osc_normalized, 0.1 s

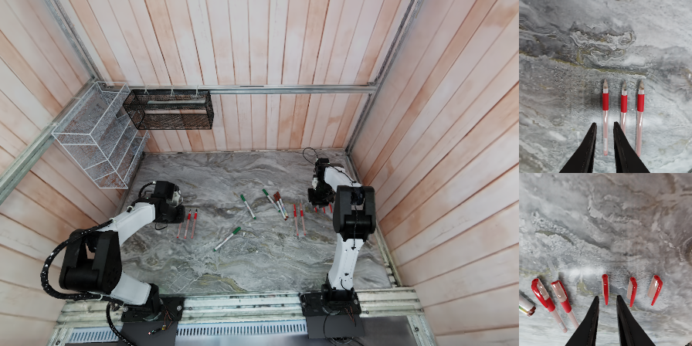R 377 -326 31, -2 0 -100, -6 -100 0, 24. L 328 276 49, 34 -1 -94, -1 -100 0, 24. Camera -122 -56 889, 63 -2 -78, -3 -100 0

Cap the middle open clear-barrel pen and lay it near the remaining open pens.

[0.000, 0.000, 0.000, 0.000, 0.000, 0.000, 0.49, 0.000, 0.000, 0.000, 0.000, 0.000, 0.000, 0.50]
